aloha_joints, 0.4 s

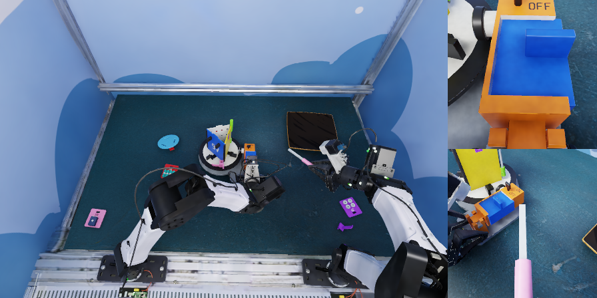R joints -14 64 36 -24 -52 -43, 286 -246 166, 58 65 -49, 74 -68 -3, 11. L joints -63 126 72 -5 -48 -49, 322 -52 27, 83 2 -56, 1 -100 -2, 52. Camera -123 27 847, 57 2 -82, 2 -100 0
[-1.105, 2.194, 1.256, -0.084, -0.846, -0.849, 0.55, -0.241, 1.116, 0.621, -0.413, -0.907, -0.753, 0.12]

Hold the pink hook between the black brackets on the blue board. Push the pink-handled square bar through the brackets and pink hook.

[-1.094, 2.196, 1.252, -0.046, -0.816, -0.823, 0.56, -0.241, 1.116, 0.621, -0.413, -0.907, -0.753, 0.00]
